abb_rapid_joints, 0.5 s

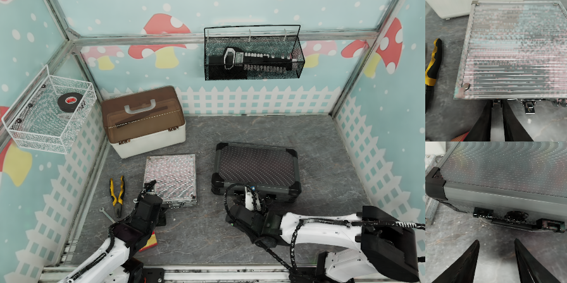R joints 66 82 39 -20 39 53, 219 -80 72, 72 5 -69, 6 -100 -1, 53. L joints -27 46 14 -17 -20 -20, 229 256 48, 70 3 -72, 5 -100 0, 14. Camera -126 41 883, 62 0 -78, 0 -100 -1
T_ROB_R: MoveAbsJ [66.1,82.1,39.1,-20.5,39.2,53.0], vmax, fine, tool0;
T_ROB_R: g_MoveTo 52.6;
T_ROB_L: MoveAbsJ [-26.6,45.7,13.5,-16.8,-19.7,-20.5], vmax, fine, tool0;
T_ROB_L: g_MoveTo 14.3;

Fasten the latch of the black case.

T_ROB_R: MoveAbsJ [63.7,76.6,33.8,-17.5,38.9,48.7], vmax, fine, tool0;
T_ROB_R: g_MoveTo 51.7;
T_ROB_L: g_MoveTo 0.0;
